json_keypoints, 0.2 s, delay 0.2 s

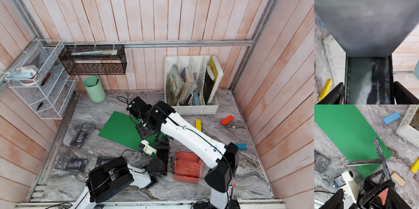R 311 -46 245, 41 6 -91, 40 -91 12, 65. L 330 -107 155, 97 -18 15, -12 13 98, 75. Camera -77 -55 889, 63 -4 -78, -9 -100 -2
{"right": {"points": [261.6, -52.6, 353.9, 294.0, -7.1, 239.5, 327.8, -84.7, 250.0]}, "left": {"points": [213.4, -85.3, 137.6, 324.1, -101.2, 202.1, 336.0, -113.4, 108.2]}}

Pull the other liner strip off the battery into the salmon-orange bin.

{"right": {"points": [299.3, -24.0, 326.2, 318.4, 7.0, 204.0, 358.4, -67.6, 221.9]}, "left": {"points": [213.4, -85.4, 137.6, 325.2, -102.3, 193.7, 334.9, -112.3, 116.7]}}
